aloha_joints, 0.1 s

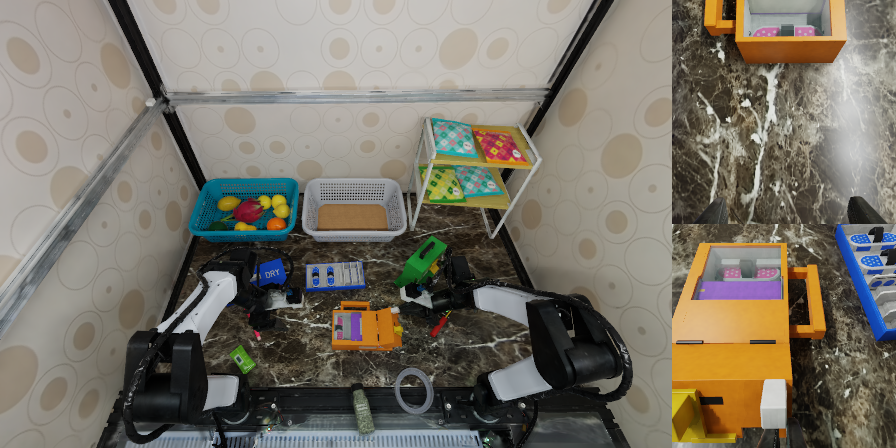R joints 11 86 35 -20 -53 -71, 229 -126 68, 3 83 -56, 100 -2 3, 6. L joints -3 76 47 -61 35 90, 199 198 102, -3 -57 -82, -100 4 1, 65. Camera -122 65 875, 64 0 -77, 0 -100 0
[-0.048, 1.323, 0.821, -1.060, 0.609, 1.564, 0.69, 0.186, 1.505, 0.611, -0.355, -0.933, -1.236, 0.06]

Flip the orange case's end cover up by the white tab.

[-0.048, 1.323, 0.821, -1.060, 0.609, 1.564, 0.71, 0.280, 1.416, 0.691, -0.490, -0.800, -1.123, 0.06]
